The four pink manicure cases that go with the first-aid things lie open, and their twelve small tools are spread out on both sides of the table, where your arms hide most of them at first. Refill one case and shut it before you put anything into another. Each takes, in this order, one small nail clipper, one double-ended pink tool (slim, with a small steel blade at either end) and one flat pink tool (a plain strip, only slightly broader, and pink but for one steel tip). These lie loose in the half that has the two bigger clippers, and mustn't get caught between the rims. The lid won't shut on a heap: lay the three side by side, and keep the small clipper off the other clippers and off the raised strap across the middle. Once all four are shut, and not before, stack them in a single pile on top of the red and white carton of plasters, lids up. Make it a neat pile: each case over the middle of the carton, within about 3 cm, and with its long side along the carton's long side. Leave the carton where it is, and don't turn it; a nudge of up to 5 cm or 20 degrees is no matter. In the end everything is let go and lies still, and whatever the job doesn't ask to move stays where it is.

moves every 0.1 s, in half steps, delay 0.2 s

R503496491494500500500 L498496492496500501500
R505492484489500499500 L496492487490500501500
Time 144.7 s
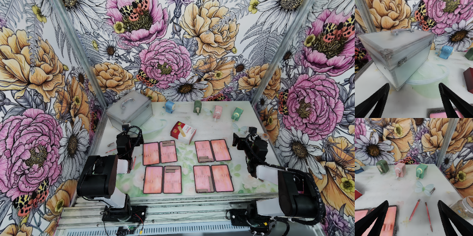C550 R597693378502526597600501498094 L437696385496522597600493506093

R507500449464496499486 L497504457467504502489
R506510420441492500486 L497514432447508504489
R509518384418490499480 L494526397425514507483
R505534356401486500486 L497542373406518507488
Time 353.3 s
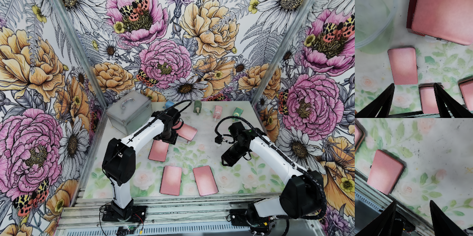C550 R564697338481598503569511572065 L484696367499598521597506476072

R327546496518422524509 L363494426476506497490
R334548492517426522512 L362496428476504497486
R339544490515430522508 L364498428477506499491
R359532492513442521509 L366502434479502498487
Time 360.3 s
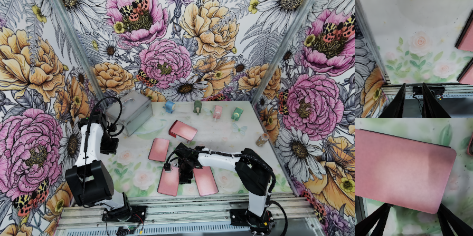C550 R507723328469595494497506600086 L419689345498600502600502498031

R491498499
R491498499
R491498499
R493498498
R495498497
hold
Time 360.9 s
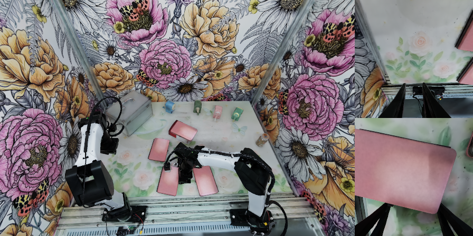C550 R507723328469595493497506600086 L419689345498600502600502498031

hold
hold
hold
hold
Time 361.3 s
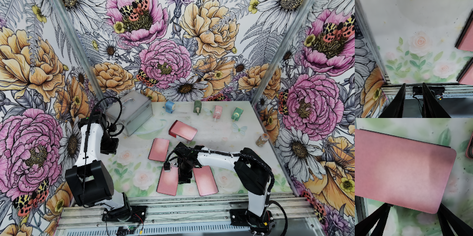C550 R506723328468594492497507600086 L419689345498600502600502498031

hold
R500484500
R500468500
R512436492496502493490
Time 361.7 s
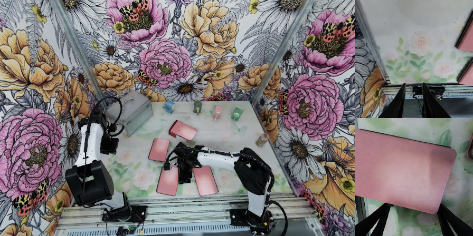C550 R506723328468594492496508600086 L419689345498600502600502498031

R523406486494504489490
R515378508500522494490
R508360525508538498490
R504366558514562504490
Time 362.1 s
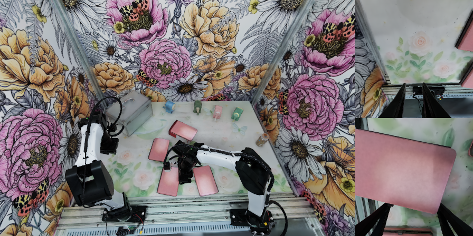C550 R507718326473595487497513599086 L419689345498600502600502498031

R505382589519580507490
R518414603518594505490
R528436607517600501490
R531446604515602500490
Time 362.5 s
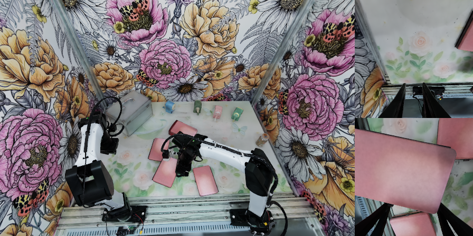C550 R506704332469595494521513597086 L419689345498600502600502498031

R529450604517602501490
R529460604516604499490
R535472602513604496490
R538478599513606494490
